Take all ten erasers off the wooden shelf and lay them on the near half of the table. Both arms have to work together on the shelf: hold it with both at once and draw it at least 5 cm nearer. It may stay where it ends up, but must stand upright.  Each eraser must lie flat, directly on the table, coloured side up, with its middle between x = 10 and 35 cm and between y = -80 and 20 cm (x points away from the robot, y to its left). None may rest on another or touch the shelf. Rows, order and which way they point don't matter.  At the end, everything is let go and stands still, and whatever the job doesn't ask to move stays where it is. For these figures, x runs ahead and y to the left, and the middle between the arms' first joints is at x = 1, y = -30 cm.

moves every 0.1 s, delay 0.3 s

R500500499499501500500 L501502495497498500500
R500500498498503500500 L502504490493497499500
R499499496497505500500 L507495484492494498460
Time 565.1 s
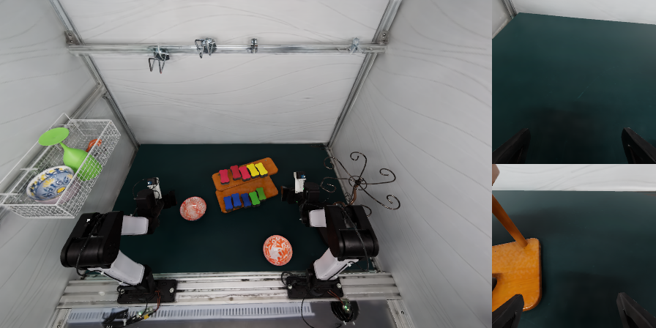C550 R557703387482546587598507517089 L405705381491549587599494514090

R497495495497507500500 L513482481493492498460
R493488495498507501500 L520472481494492498469
R493484495499507501500 L522472480494491499489
R493484496499507501500 L521476479493491499494
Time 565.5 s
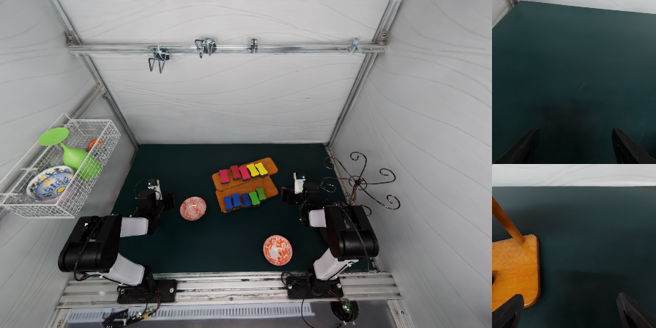C550 R556704386484549586599507514089 L407704377489554583598494517051

R492482497500507501461 L523482476492491500500
R491478498500507501461 L523484476493490501500
R490474499501507500480 L525484476494490502500
R494477501502506500500 L513487483496491502500
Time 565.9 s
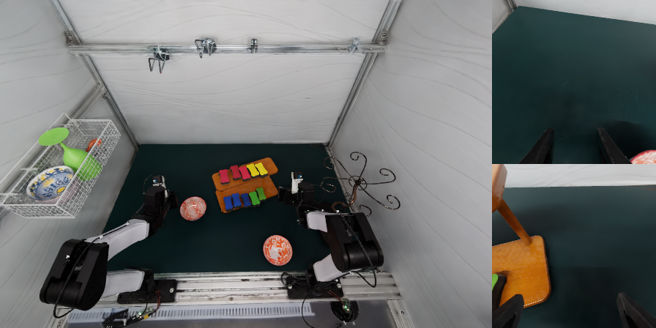C550 R553701384488550586599507510070 L418695372487557581598493520041

R495476500502506501500 L513489484497491502500
R495476498501506501500 L518489484498491502500
R490470498501505501500 L529487482499492502500
R492472500502504501500 L520489488500493501500
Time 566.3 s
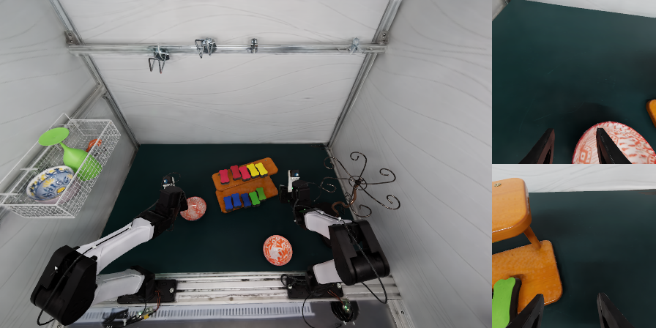C550 R549696383491550586600506506050 L427692367483561577597496524041

R494473500502504501500 L516495489499491502500
R495475498501504501500 L519498488498491503500
R492470498501503501500 L531497487499493503500
R494471500502503501500 L522496490500494502500
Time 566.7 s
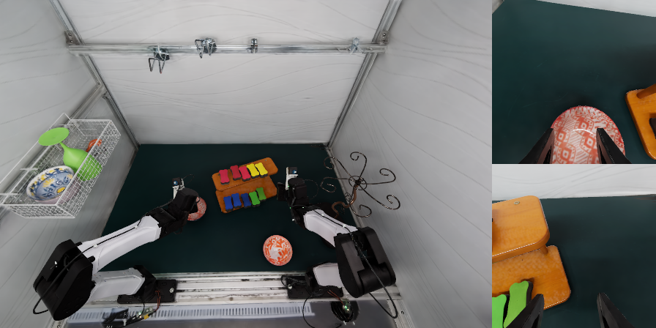C550 R546689382493549587600507504050 L438689363482562577597496526041

R495471502502502502500 L518497492500492502500
R494473502 L521500492500492502500
R491470502 L531501492500493503500
R492472502503501502500 L523500493500495503500
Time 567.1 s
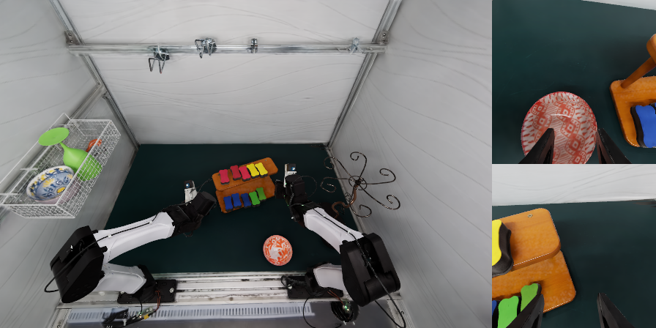C550 R544683381494549587600507504050 L450690360481563575596497527041

R493474504503501502500 L520501494500494503500
R493477506502500502500 L522502495500494503500
R489474509502499502500 L530504496500494503500
R490477508502499502500 L523503495500495503500
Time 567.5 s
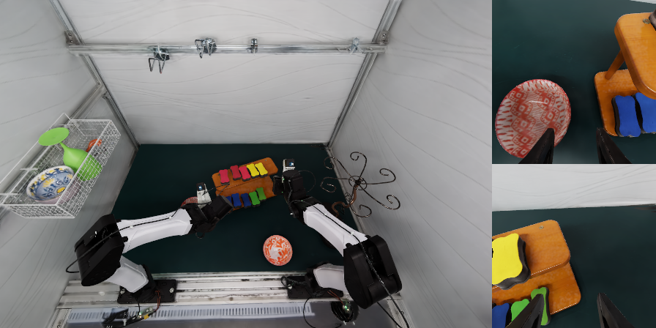C550 R541678382493549587600507504050 L461692358479565573596498529041

R489485510 L520504496500495504500
R487491513500498501500 L522504498500495504500
R484490516500497501500 L530507499500495504500
R487489513501497501500 L521506497500496504500
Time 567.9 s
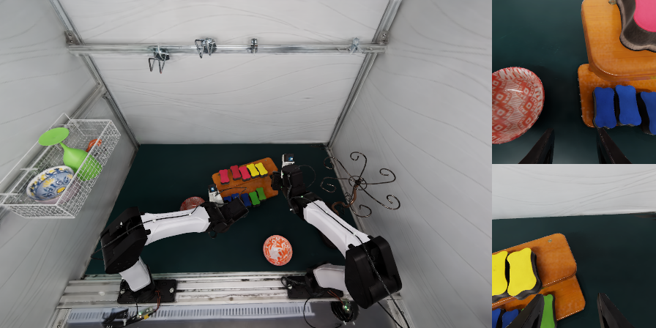C550 R539672384491547588599509505050 L473694357478566572595497532041

R485488515502497502500 L519507497499496505500
R483490518502496502500 L519508498499495505500
R480491522502495501500 L529511500499496505500
R483491518503496501500 L520509497499497506500
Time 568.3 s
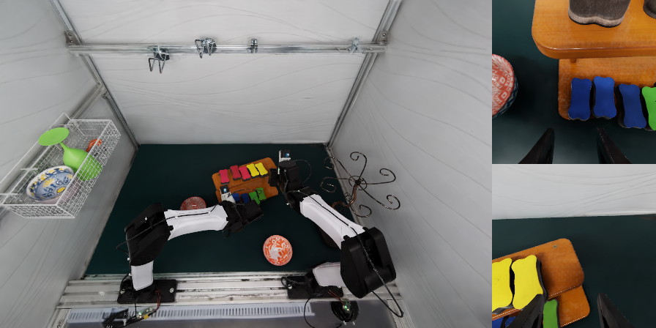C550 R536671388490548587599509506050 L484698358477567570594497534041

R483489517504496502500 L518511497498497506500
R483487518505495502500 L519511499497496506500
R482486522505495502500 L527514501497496505500
R484486518505496502500 L517513497497498506500
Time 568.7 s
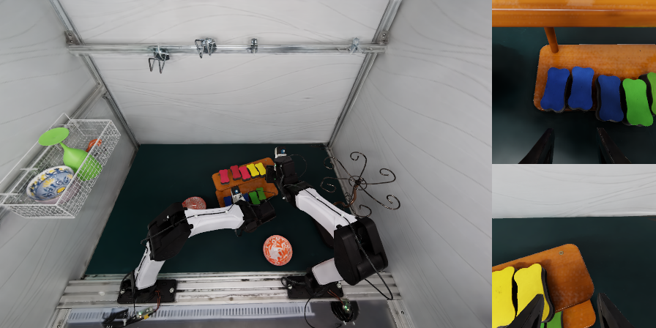C550 R532673393488550586599508509050 L495702359475568569593497537041

R485487518505496501500 L514514495496498506500
R485488517506496501500 L511513495496498506500
R485488518506496501500 L516512499497498505500
R487488514505497501500 L507511496497499506500
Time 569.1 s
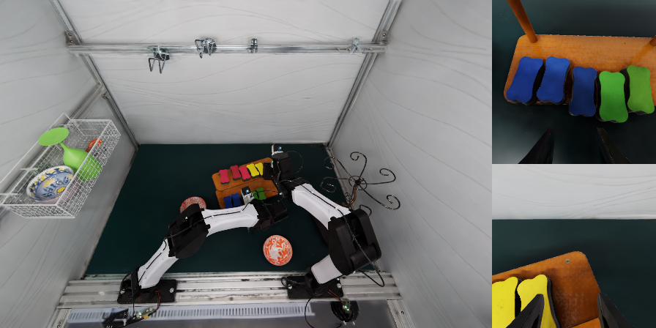C550 R530673397486550586599509511050 L505706361474569568592496539041

R487487513505497502500 L503511495496499507500
R487486513505497502500 L501509496496499507500
R487488513505497502500 L503508498497499506500
R488489512505497501500 L499508497497499506500
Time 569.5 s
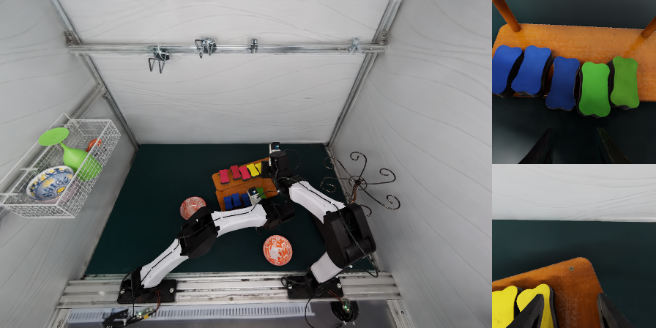C550 R528674400486549586599508512050 L512709362474570567591495541041

R489489510504497501500 L497508497497500506500
R490488510505497501500 L497507498497501506500
R490487509505497501500 L498506499497501505500
R491489509504497500500 L499506500498502505500
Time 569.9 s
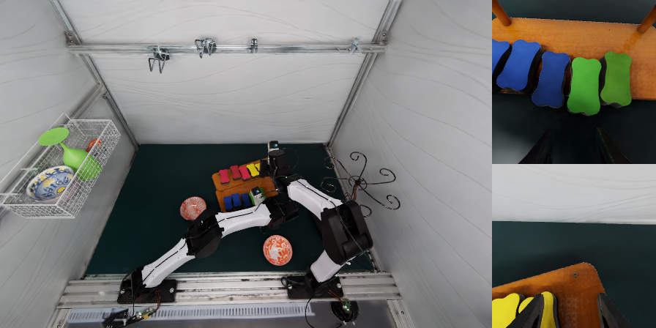C550 R526675402485549586599508513050 L515710363474570566591495542041

R491489508504497500500 L498506500498502506500
R491489508504497501500 L496506499498502506500
R492489506504498501500 L495506498498501506500
R492489506504498501500 L494505497498501506500
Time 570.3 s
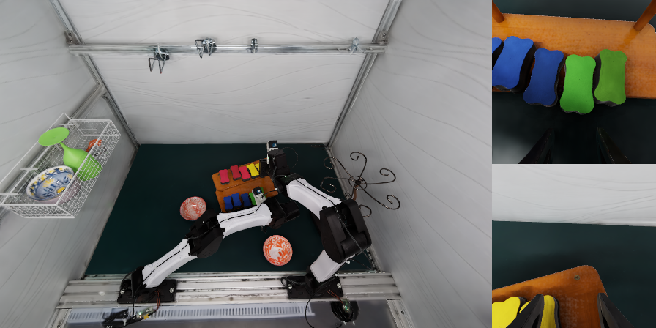C550 R526674403484549586599507514050 L517711364475571566591494541041

R493489506504498501500 L494504497498501506500
R493489506504498502500 L493504497498501506500
R494490505503498502500 L493504497498501506500
R495493504 L494504497498501506500
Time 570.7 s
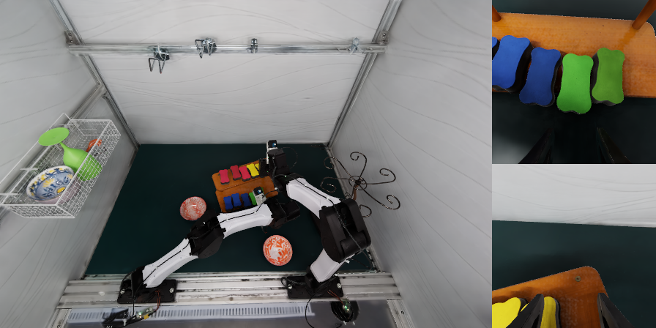C550 R525674403484548586599507515050 L518711364475571566591494541041

R497496502 L495503498498501505500
L497501499
L497499500
hold
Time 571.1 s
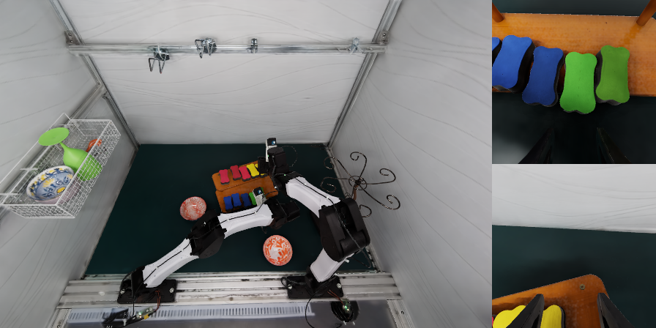C550 R524671405482545587598508517050 L516713363473571565591498540041

hold
hold
hold
hold
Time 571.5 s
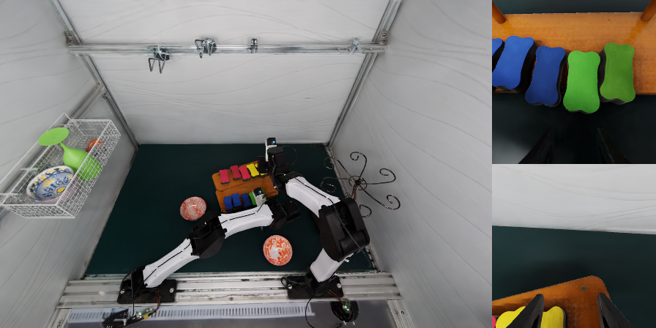C550 R523671405481545587598508517050 L516713363472571564592500540041

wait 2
L501498501
L501497503501499499500
L502497506
L502497508
L499501514501500500500
L495506518500501501500
L495508516
L497508515
L500506513501501499500
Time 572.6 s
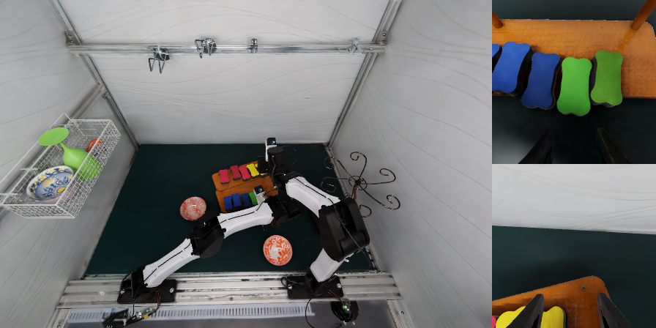C550 R523671405481545587598508517050 L517710366474571565592498540041

L501506512
L500507512
L498507511
L498507508
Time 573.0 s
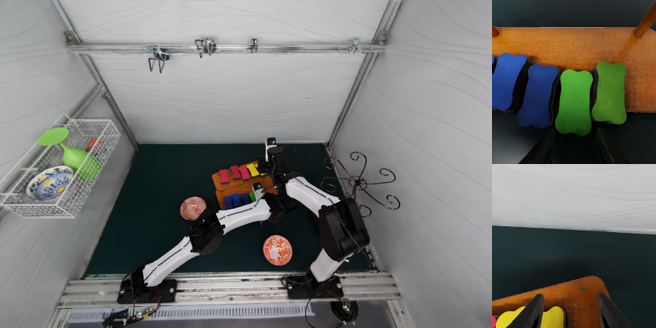C550 R524671405481545587598508517050 L516711370474571566592498539041

L495507505
L494506503500498500500
L494503503
L494500504
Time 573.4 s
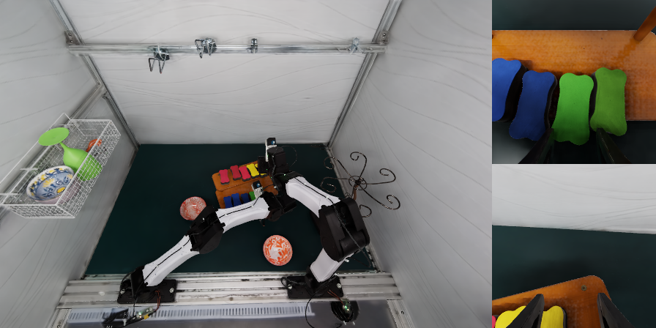C550 R524671405481546587598508517050 L515713372474571566592498539041

L493500504
L494500504
L494499504
L493499504
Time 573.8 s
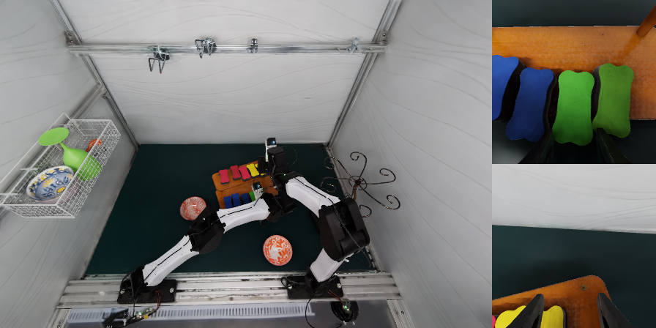C550 R524672405481546587598508517050 L515714371474571566592498538041

L493499504
L494499503
L494499503
L494499503
L494499503
L495500502
L498501500
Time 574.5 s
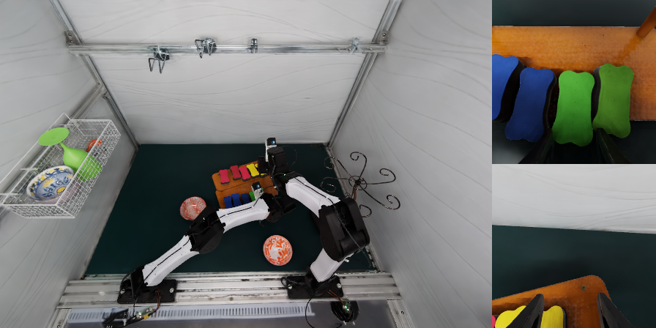C550 R524672405481546587598508517050 L515713372474571566592497539041

L500501498
L501501498
L501501498
L501501498
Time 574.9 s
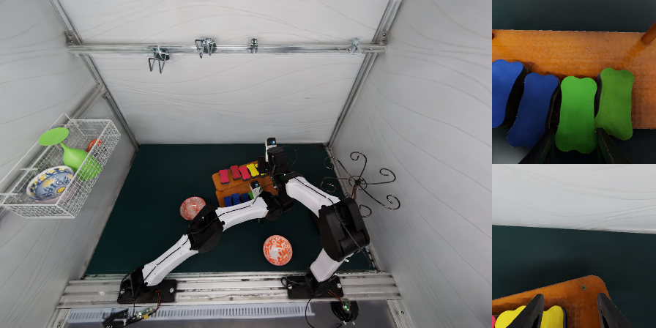C550 R524672405481546587598508517050 L514713373473571566591497541041

L502501498
L503501499
L503501499
L503501499
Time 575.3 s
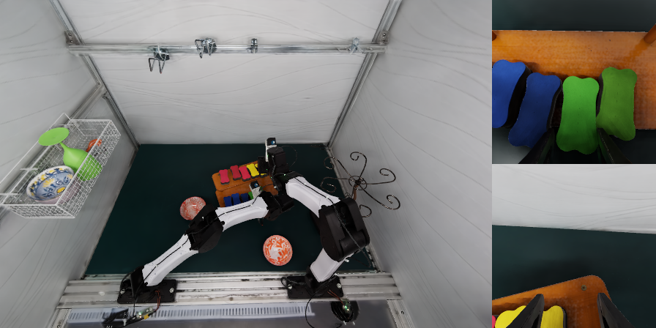C550 R524672405481546587598508517050 L513713373472571565591498541041

L503501499
L503501499500500499477
L503500499500500499477
L503500500500500499487
L503500500500500499487
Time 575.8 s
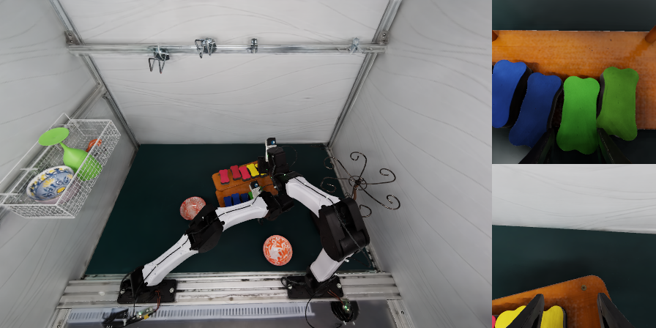C550 R524672405481546587598508517050 L513713372472571565591499541031

L503500500500500499487
L503500500
L503500500
R501504496496499498500 L499497498499500502490
R502507492492498497500 L495493496498500505490
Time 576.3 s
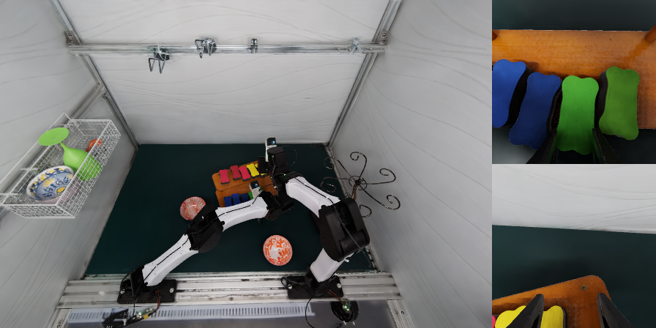C550 R524672405481546587598508517050 L513713373473571565591498541032

R503502487488496497500 L496485497498500505490
R503494483485494497500 L498478498499500503490
R506485478483493496500 L497478496
R511479473481492495500 L494482494500501501490
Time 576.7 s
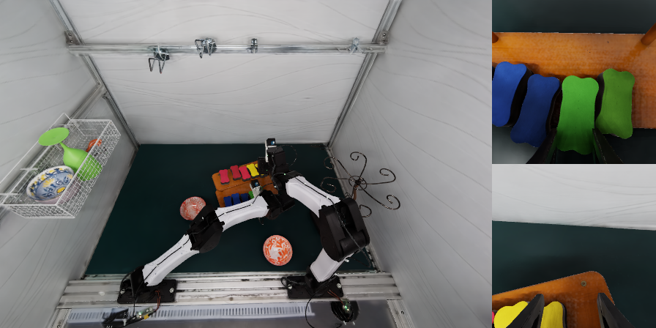C550 R523673403481551584598507518050 L513710373472571564591499541032

R513479468482492494500 L491487490501501499490
R514480463482492494500 L490483488503501495490
R513492458486493495500 L489470483505502491490
R512501456490494496500 L485465477506502489490
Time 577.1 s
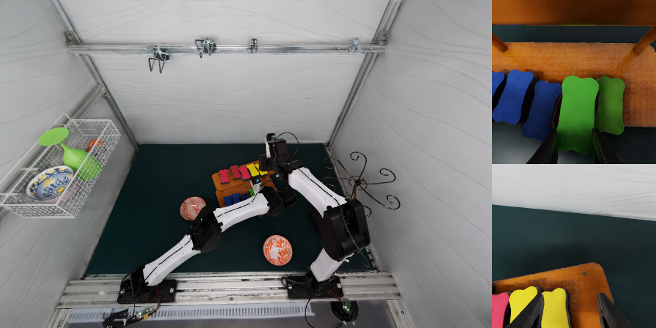C550 R525667400478564574597507523050 L511709372469571563591504541032

R510505464494496497500 L491470483506502490490
R507512473501499498500 L490475482505502490490
R504516481508501500500 L487480481505501491490
R502519485512502501500 L477484474504501494490
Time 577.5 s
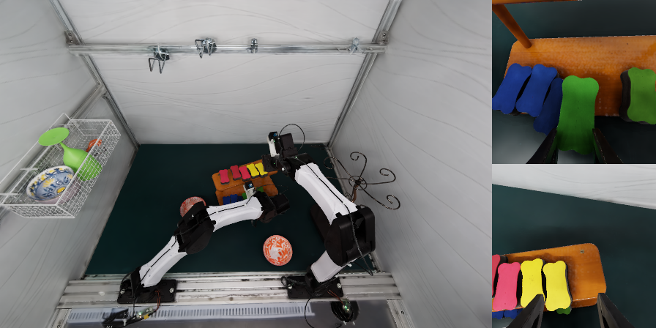C550 R528665390477572566596506527050 L503704364471571564592503539032

R500516489516504501500 L477483472504501493490
R498512494519506502500 L477483472504501492490
R499514494519508502500 L475485472504501491490
R501504499516507503500 L484486482504501492490
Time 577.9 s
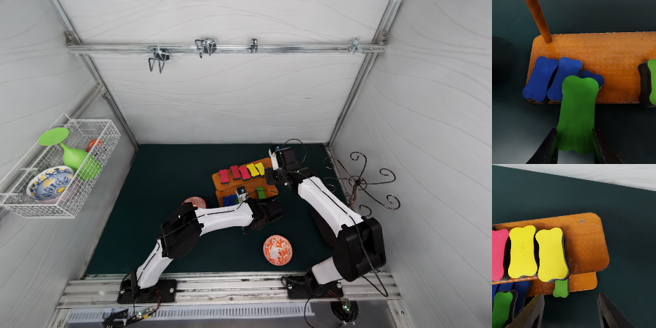C550 R529676382478571567596504527050 L496704356473571565592501538032

R499503500516507504500 L483490482504501493490
R497504499517507505500 L482494480504501493490
R494514492516506505500 L472497473503502495490
R497508495513505504500 L481494481503501494490
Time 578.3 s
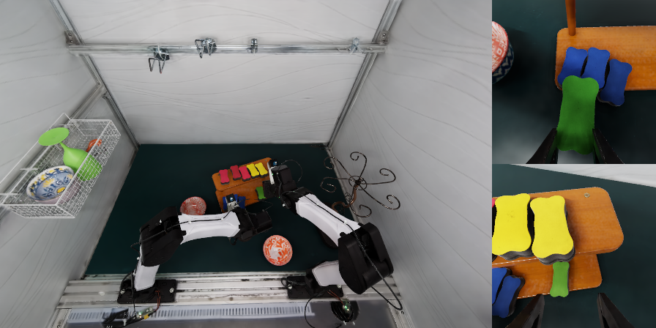C550 R529685379481565574597501523050 L488702348476571566593497537032

R497504499514506505500 L482494483503501494490
R496505500515506506500 L480499482503501494490
R494517495513505505500 L470504475503502496490
R497514496509505504500 L479500482503502495490
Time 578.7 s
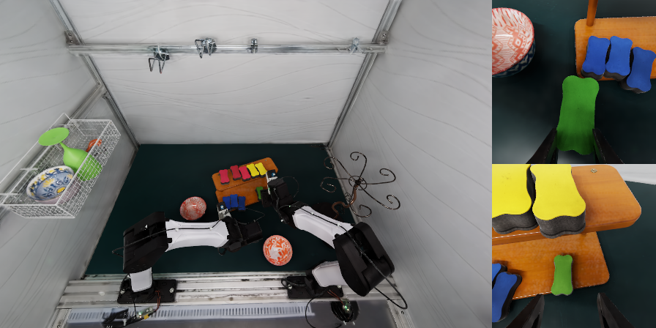C550 R527692375482558580598501521050 L480703341477571566593497535032

R497510498510505504500 L481502485503501494490
R496506500511505505500 L483504487503501494490
R497511497510504504500 L479508485502501496490
R499513497508504503500 L484510489502501496490
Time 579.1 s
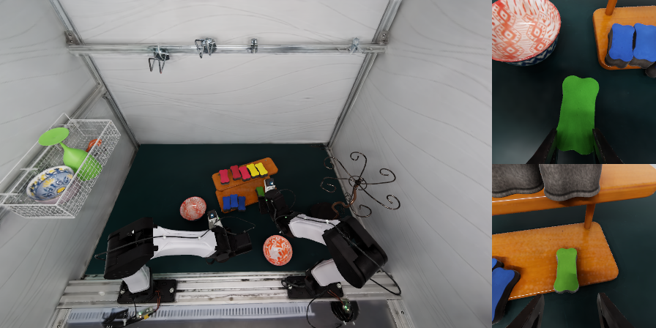C550 R525700373483552583598501520050 L472706334479572567594497534032

R499506499508504503500 L491510493503501495490
R499502501508503504500 L495510496503501495490
R500499500507503503500 L498507497503501495490
R501501499505502502500 L498504499502501497490
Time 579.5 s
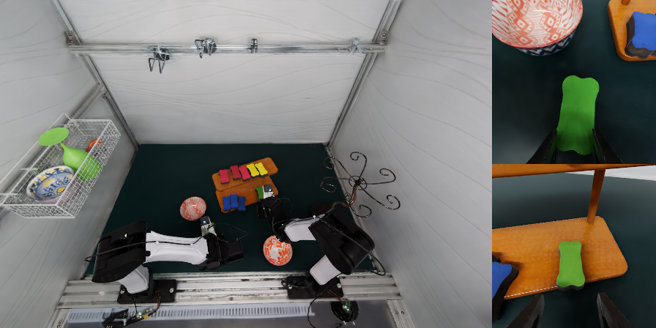C550 R523707371484549586598500519050 L465711329479572567595497533032

R500502498503501501500 L498503499
R501504497502500499500 L496503499501502500490
R501507496500500498500 L494504499501502502490
R501508495500499498500 L494505498500502503490
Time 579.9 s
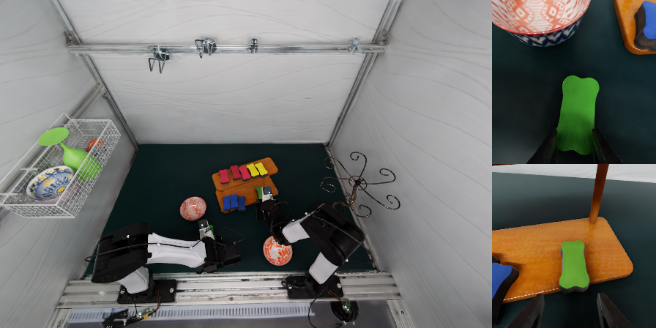C550 R522708372483546587598501519050 L464714329481572567595495532032

R501508495500499498500 L494505499500503504490
R501504496 L494504499500503503490
R501502496 L495503499500502503490
R501500496 L496502499
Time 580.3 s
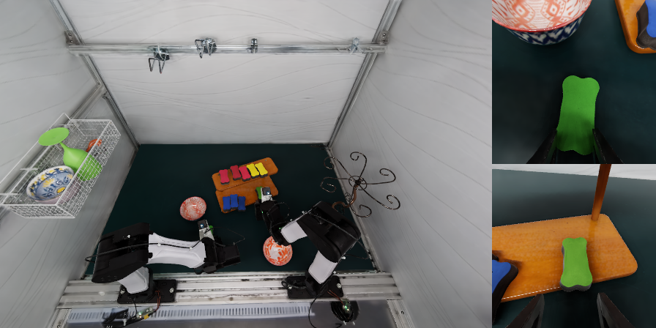C550 R522711372483547587598500519050 L464715328480572567595496532032

R501500496 L496501499
R501501496 L497500499
R502501496 L497500499
R502501496 L498500499
